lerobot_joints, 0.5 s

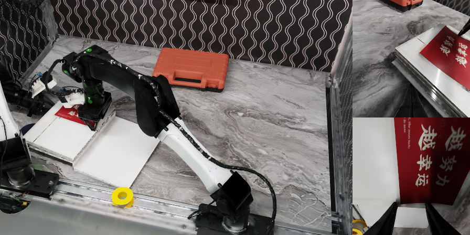R joints 64 154 154 -86 -1 -23, 228 162 70, 2 7 -100, 100 -6 1, 54. L joints 35 116 56 -46 54 96, 293 344 24, 33 -76 -57, -84 -51 19, 0. Camera -569 -286 938, 70 17 -70, 23 -97 0
{"right_j1.pos": 64.0, "right_j2.pos": 153.6, "right_j3.pos": 153.8, "right_j4.pos": -86.1, "right_j5.pos": -0.9, "right_j6.pos": -22.6, "right_grip.pos": 57, "left_j1.pos": 34.9, "left_j2.pos": 116.3, "left_j3.pos": 56.1, "left_j4.pos": -45.7, "left_j5.pos": 53.8, "left_j6.pos": 95.8, "left_grip.pos": 0}

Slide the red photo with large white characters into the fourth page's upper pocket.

{"right_j1.pos": 64.0, "right_j2.pos": 154.9, "right_j3.pos": 154.6, "right_j4.pos": -86.3, "right_j5.pos": -2.7, "right_j6.pos": -26.9, "right_grip.pos": 57, "left_j1.pos": 34.9, "left_j2.pos": 116.3, "left_j3.pos": 56.1, "left_j4.pos": -45.6, "left_j5.pos": 53.8, "left_j6.pos": 95.8, "left_grip.pos": 0}
